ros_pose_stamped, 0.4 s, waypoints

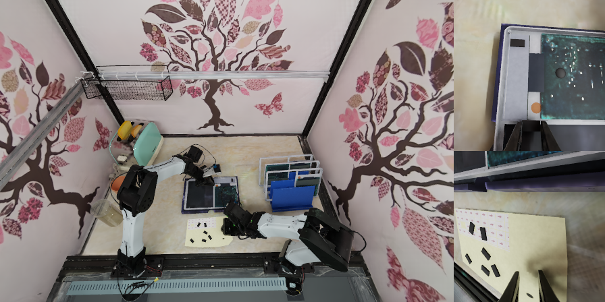R 138 -47 20, 16 52 -84, 8 -85 -51, 19. L 368 16 42, -1 -59 -80, -100 -5 5, 18. Camera -127 -62 892, 64 0 -77, -2 -100 -1
right_pose: {position: {x: 0.1382, y: -0.0468, z: 0.0204}, orientation: {x: -0.959, y: -0.019, z: -0.087, w: 0.270}}
right_gripper: {position: 0.0192}
left_pose: {position: {x: 0.3680, y: 0.0163, z: 0.0420}, orientation: {x: 0.696, y: -0.647, z: 0.208, w: 0.233}}
left_gripper: {position: 0.0185}

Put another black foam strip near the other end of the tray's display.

right_pose: {position: {x: 0.1379, y: -0.0487, z: 0.0184}, orientation: {x: -0.961, y: -0.018, z: -0.088, w: 0.263}}
right_gripper: {position: 0.0184}
left_pose: {position: {x: 0.3823, y: 0.0001, z: 0.0518}, orientation: {x: 0.674, y: -0.651, z: 0.254, w: 0.239}}
left_gripper: {position: 0.0140}
